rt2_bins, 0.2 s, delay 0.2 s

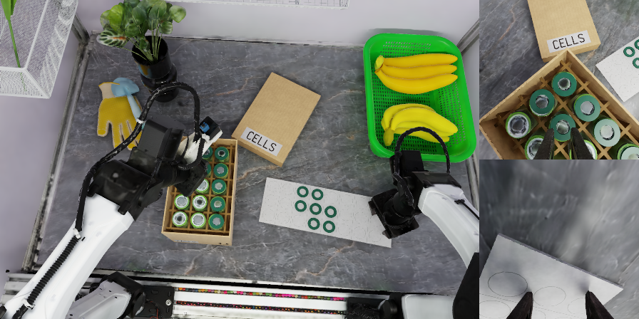R 216 -297 18, -10 0 -100, -91 -41 9, 50. L 287 149 197, 44 -37 -82, -67 -74 -3, 17. Camera 43 53 901, 34 2 -94, 6 -100 0

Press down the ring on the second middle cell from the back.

0 128 128 128 128 128 128 116 128 128 124 129 131 128 207
